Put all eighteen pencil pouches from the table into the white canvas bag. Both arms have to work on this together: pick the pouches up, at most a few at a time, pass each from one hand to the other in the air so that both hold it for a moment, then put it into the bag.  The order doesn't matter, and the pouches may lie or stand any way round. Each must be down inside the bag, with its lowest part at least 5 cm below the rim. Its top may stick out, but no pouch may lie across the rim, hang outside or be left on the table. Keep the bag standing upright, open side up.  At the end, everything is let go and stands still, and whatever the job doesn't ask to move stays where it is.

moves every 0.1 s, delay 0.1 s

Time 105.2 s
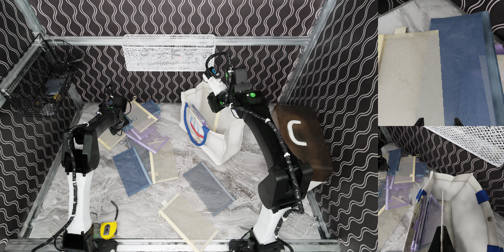C551 R517646403459562567581491558002 L405716424466584542569492572040

R494537512497501494499 L502531489492501499461
R494535511498501494498 L503529489492501498483
R494531510498500494498 L505528489492502497490
R494527509499500495499 L505514489492502497490
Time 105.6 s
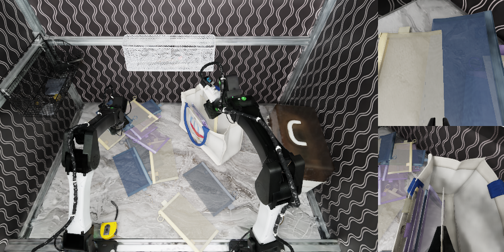C551 R516659405463568563582491557002 L404717424465584542569493572011

R494525508499500496498 L504499489493501498491
R495517505500500497524 L506485489493501498491
R495508504501499498524 L507472489494501498491
R496500503503499498517 L511461488496501498491
